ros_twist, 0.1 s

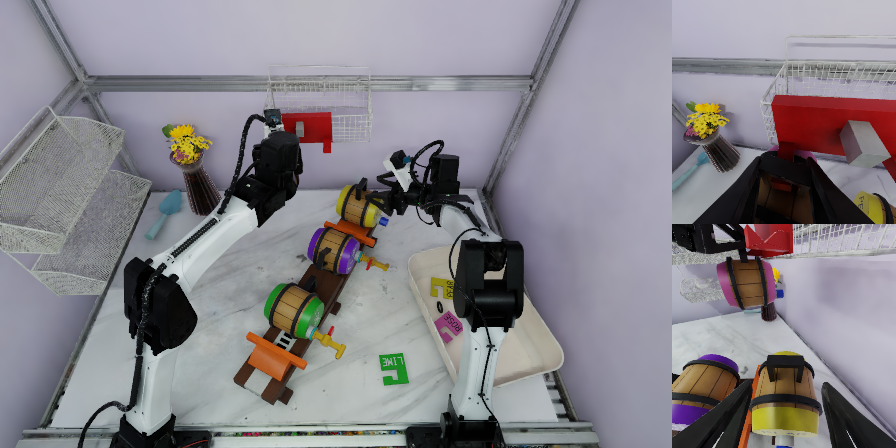R 544 -167 216, 46 85 -25, 88 -47 -1, 68. L 565 75 339, 96 17 -22, 17 -99 -2, 46. Camera -126 -55 884, 64 -1 -77, -2 -100 0

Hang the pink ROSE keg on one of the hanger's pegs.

right_twist: {linear: {x: 0.000, y: 0.000, z: 0.000}, angular: {x: 0.00, y: 0.00, z: 0.00}}
right_gripper: {position: 0.068}
left_twist: {linear: {x: 0.029, y: 0.006, z: -0.008}, angular: {x: 0.00, y: 0.00, z: 0.00}}
left_gripper: {position: 0.000}
